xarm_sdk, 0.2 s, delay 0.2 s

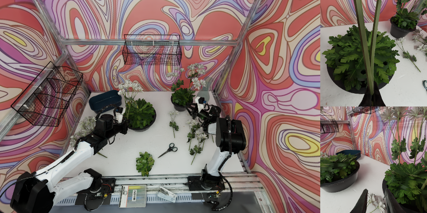R 425 -238 180, 66 76 1, 75 -65 -7, 23. L 306 139 185, 76 -46 -46, -44 -88 16, 4. Camera -145 -34 857, 64 -2 -77, -2 -100 1
right.set_servo_cartesian([424.9, -237.6, 180.0, -84.6, -86.0, -46.3])
right.set_gripper_position(203)
left.set_servo_cartesian([305.9, 138.6, 184.9, 160.6, -60.7, -9.6])
left.set_gripper_position(32)

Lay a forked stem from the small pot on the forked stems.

right.set_servo_cartesian([449.3, -274.0, 172.1, -54.5, -86.7, -78.4])
right.set_gripper_position(201)
left.set_servo_cartesian([285.9, 193.6, 154.2, 166.7, -50.4, -3.1])
left.set_gripper_position(15)
